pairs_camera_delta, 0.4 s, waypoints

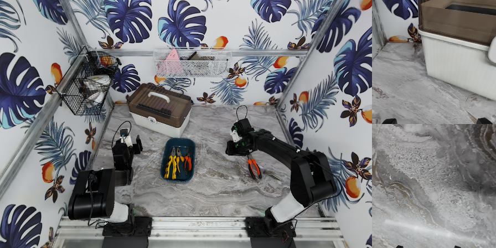R 232 146 916, -23 39 89, 97 9 21, 40. L -280 70 904, -9 -61 79, 100 -7 6, 63. Camera 882, 1 -63 -78

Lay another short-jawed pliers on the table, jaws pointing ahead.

R: position x=-149 y=-24 z=-26 rotation rx=+4.5 ry=+8.3 rz=+1.0 grip=+1 | L: position x=+0 y=+0 z=+0 grip=+1
